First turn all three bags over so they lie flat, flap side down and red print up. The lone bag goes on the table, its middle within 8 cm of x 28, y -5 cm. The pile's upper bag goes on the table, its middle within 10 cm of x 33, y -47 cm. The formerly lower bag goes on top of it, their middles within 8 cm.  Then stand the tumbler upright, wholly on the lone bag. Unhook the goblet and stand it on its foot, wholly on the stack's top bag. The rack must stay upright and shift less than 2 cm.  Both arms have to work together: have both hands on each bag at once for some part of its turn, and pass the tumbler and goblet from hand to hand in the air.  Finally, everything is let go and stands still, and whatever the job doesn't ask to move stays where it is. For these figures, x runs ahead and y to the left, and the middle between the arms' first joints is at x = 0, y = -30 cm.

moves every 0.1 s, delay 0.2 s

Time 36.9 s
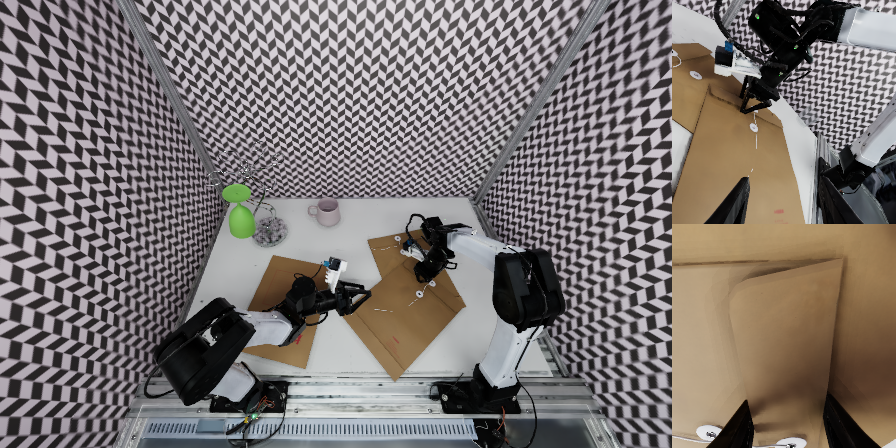C551 R574699346496600498578505563047 L519664319596509527525428435051

R496476496497500500500
R493468509501496498500
R489463520506492496500
R486458528509487493500
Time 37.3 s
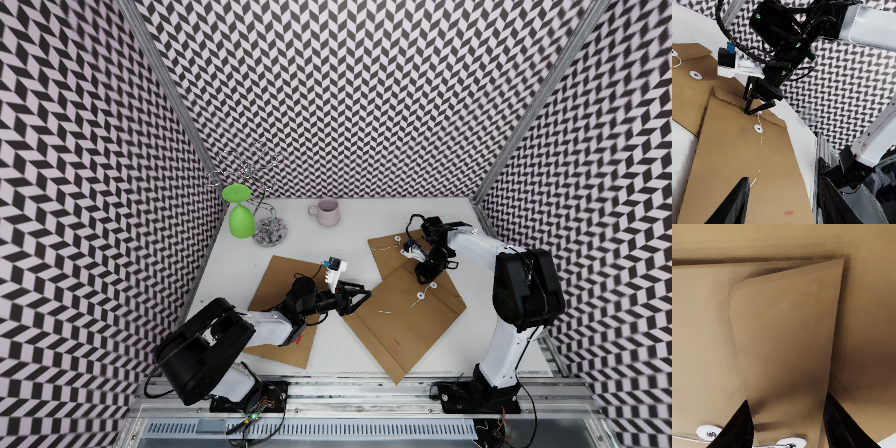C551 R573696344496600493578508563047 L519664319596509527525428435051

R488460529510485490500
R489458528511481488500
R489455528512478486500
R485448525515474486500
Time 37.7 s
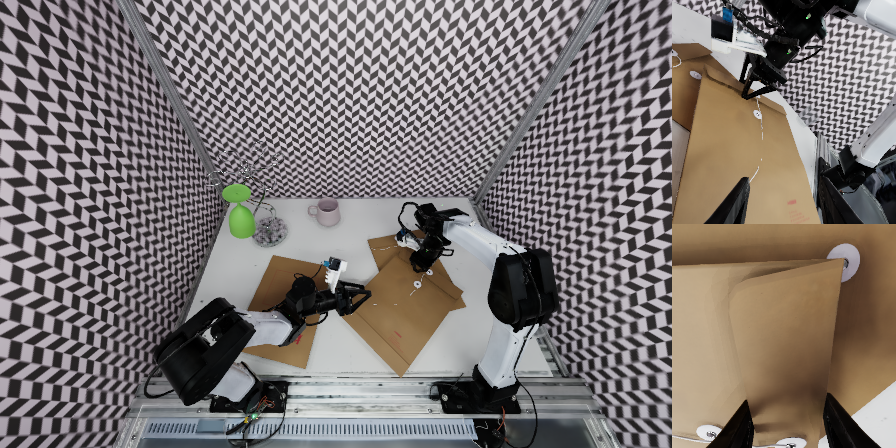C551 R567685353500600502568499573047 L519664319596509527525428435051

R482444523518470486500
R479442514520467486500
R477437509523465488500
R475428503527464491500
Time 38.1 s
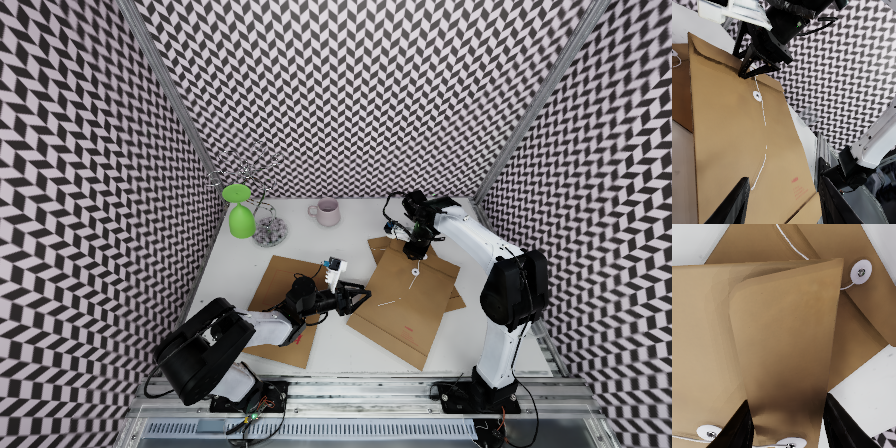C551 R559675358507599514543484589047 L519664319596509527525428435051

R472421499531463495500
R469423494533463498500
R465428492533463500500
R459432492533464502500
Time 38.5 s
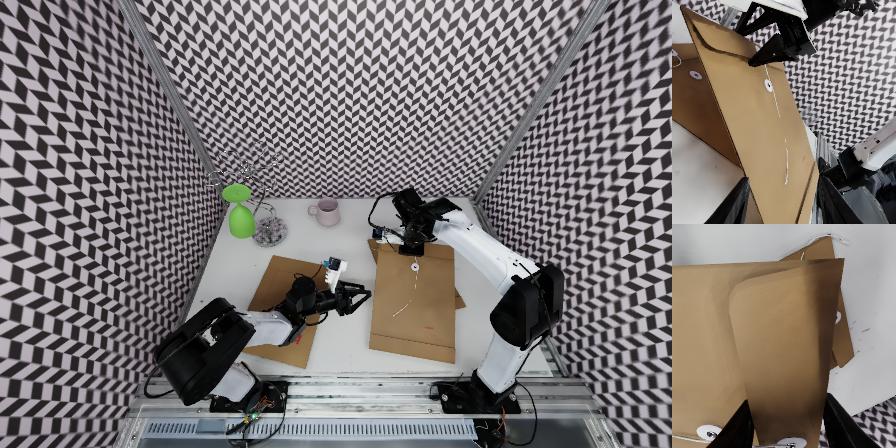C551 R549659353500593537502463593047 L519664319596509527525428435051

R454433491533465505490
R466444498527476505504
R479455504520486505500
R491465510515495505500
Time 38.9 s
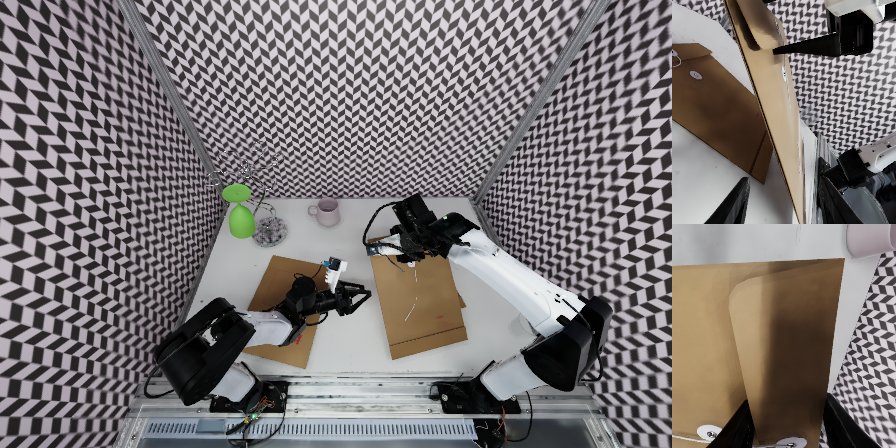C551 R538648348484584552473446579047 L519664319596509527525428435051

R495471510511499504500
R497473508510500505490
R497472507510501505504
R498473506509501505500
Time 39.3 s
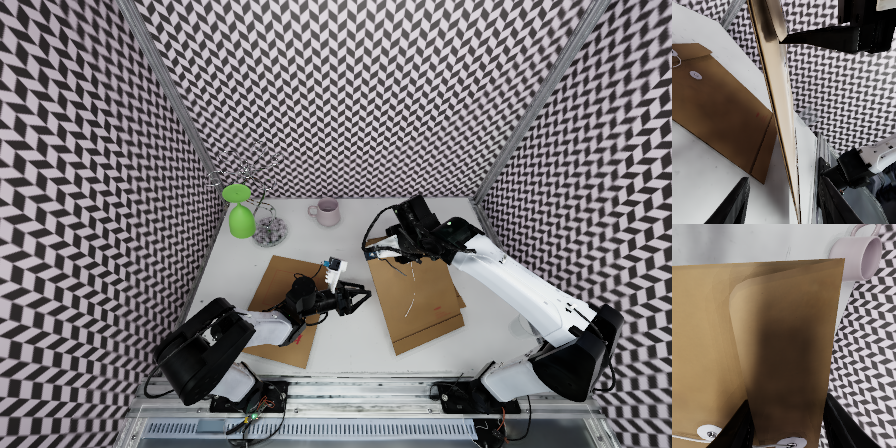C551 R536647349482582554470443577047 L519664319596509527525428435051

R499477505507501504500
R499483503505501502490
R500490503503501501504
R500497501
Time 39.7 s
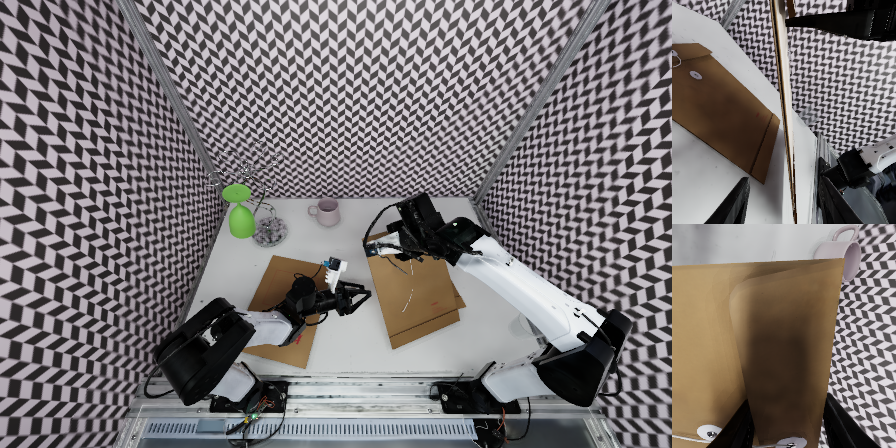C551 R536641350478578559473437573047 L519664319596509527525428435051

hold
R501501500500500499490
hold
R500501500500500500504 L511499502498500499500
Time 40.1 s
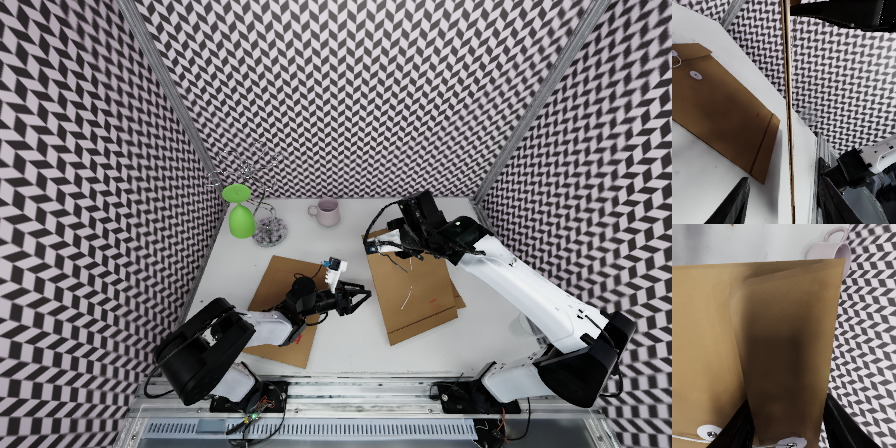C551 R535641351478577560473436572047 L519664319596509527525428435051

L523498503495500498500
L536499507495500498482
L540505512494499499482
L526509511495498501474
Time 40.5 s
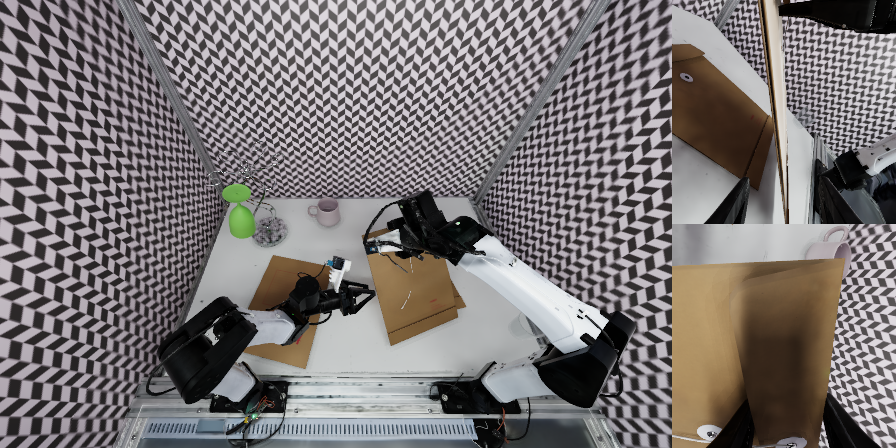C551 R536641351478577560473436572047 L525661319597506524521428434043

L512509509496497501483
L502509506496497501475
L502507503497498501483
R500502500 L502504501498500500495
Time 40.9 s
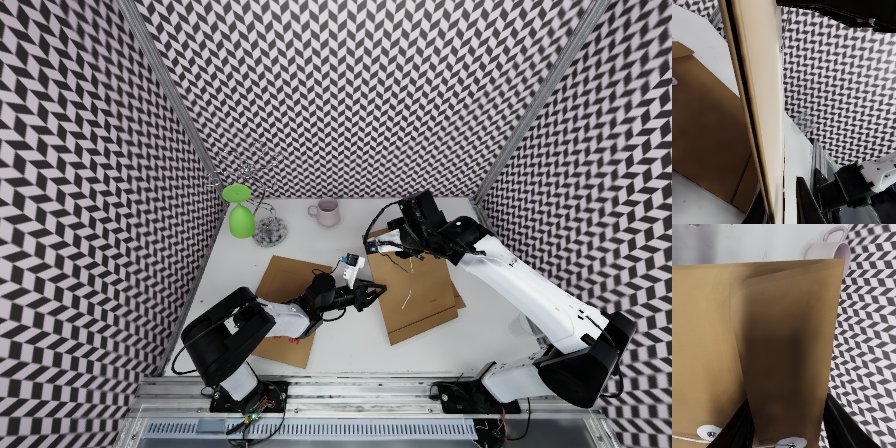C551 R536640351478577560473436572047 L531663322596508527524426437004

R499503501 L503502500
R499488497507500502500 L500494502506501502500
R499474492514500505500 L498486504513501505500
R499461488520500508500 L495478506519501508499
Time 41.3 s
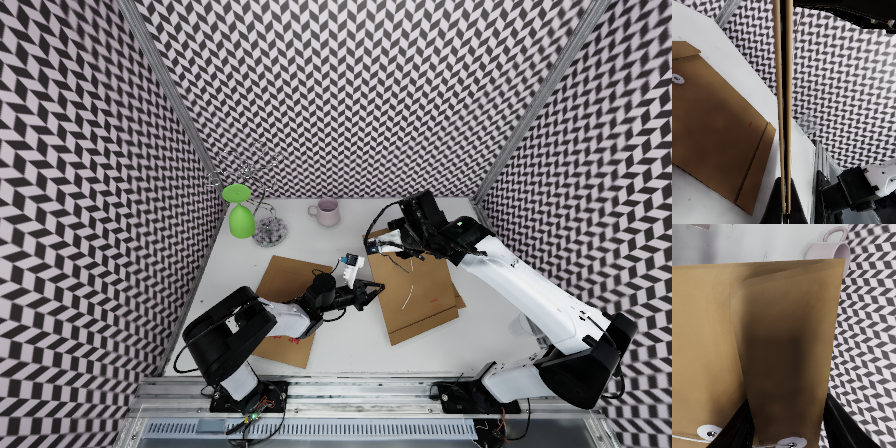C551 R536640351478576561473435571047 L531663322596508527524426437002

R497453486523500509500 L492473507523500509499
R495466492517500507522 L493481505516500507499
R494483498509499504522 L494492504509500505499
R505489495503500502514 L496501503503500504499
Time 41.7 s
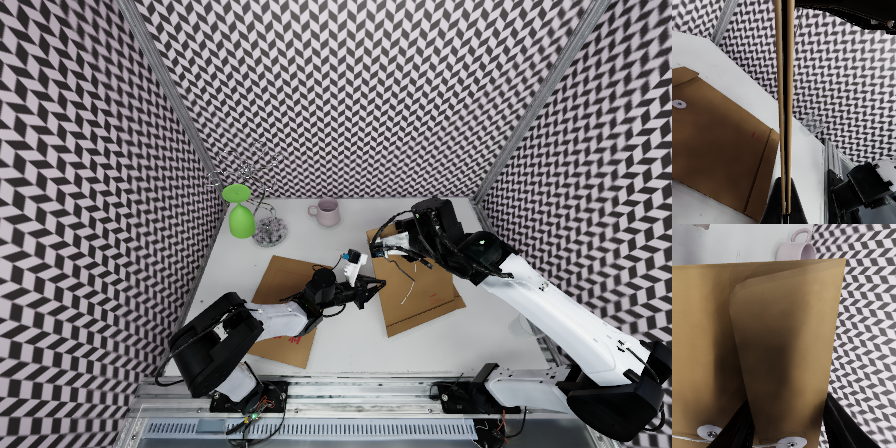C551 R537627346474560576478420556054 L531655323596507528527441424002

R519489487 L495503503501500504499
R545489495498509505500 L470496507504500504499
R566490505497517510500 L444491510506501504499
R581497517495524515500 L425487511509501504499
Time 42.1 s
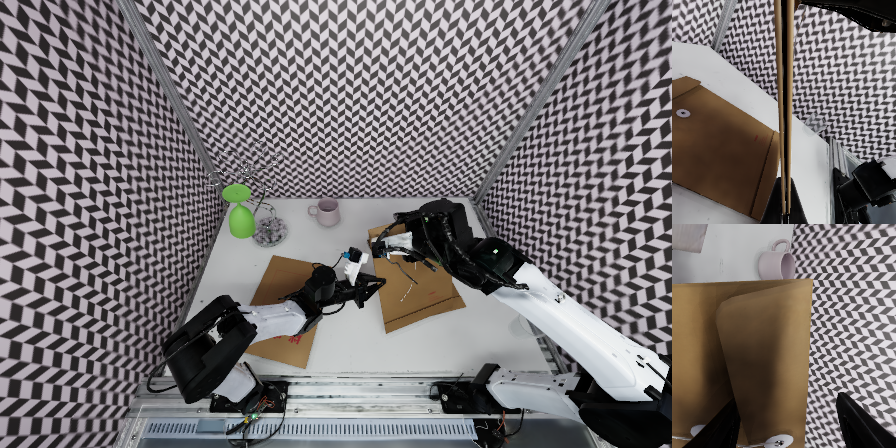C551 R538622344472556578481417553068 L529656323596510527528444422002

R579508520491525517500 L422490504509504506499
R569517522488522519500 L438498495512508510499
R564519523488521520500 L450503491515511513499
R538535529482512515500 L468506487524513517499
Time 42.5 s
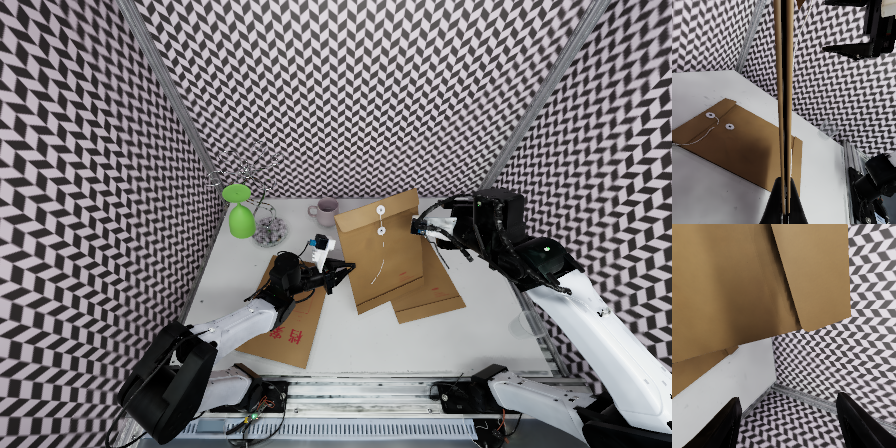C551 R571618352491553584515417554068 L502646332594508534534459416002

R515549536476503510500 L480503488532514520499
R494564541471495506460 L486502490540513520499
R485575541468491503460 L485505493545512520499
R483578537469489501460 L481516496547510519499
